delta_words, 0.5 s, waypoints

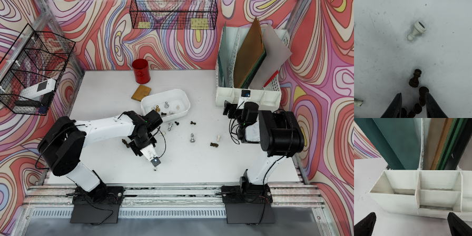R 276 782 610, -6 32 94, 99 11 3, 90. L -148 829 376, 2 100 0, -81 2 -59, 33. Camera 879, -1 83 56, 100 1 0

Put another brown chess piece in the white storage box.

R right 0 L right 2 down 25 away 3 tipaway 1 cw 1 close 1
